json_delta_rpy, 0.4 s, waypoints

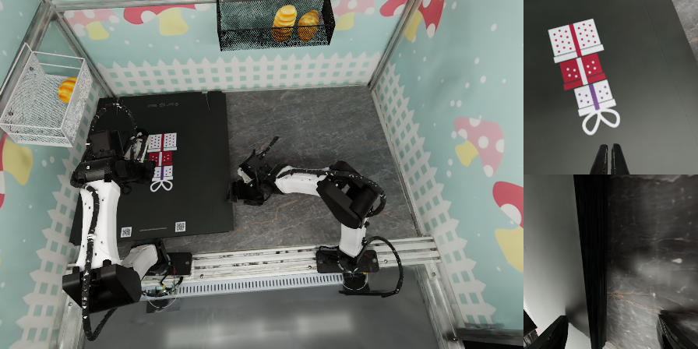R 210 61 35, -5 60 -80, 9 -79 -61, 72. L 250 318 199, 51 -13 -85, -23 -97 1, 0. Camera -166 -7 965, 46 -2 -89, -2 -100 1

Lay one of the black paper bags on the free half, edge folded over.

{"right": {"position": {"x": -5.8, "y": -49.9, "z": 0.0}, "rotation": {"roll": -6.4, "pitch": 1.4, "yaw": -1.3}}, "left": {"position": {"x": 0.0, "y": 0.1, "z": -1.2}, "rotation": {"roll": 0.2, "pitch": -0.7, "yaw": 0.3}}}
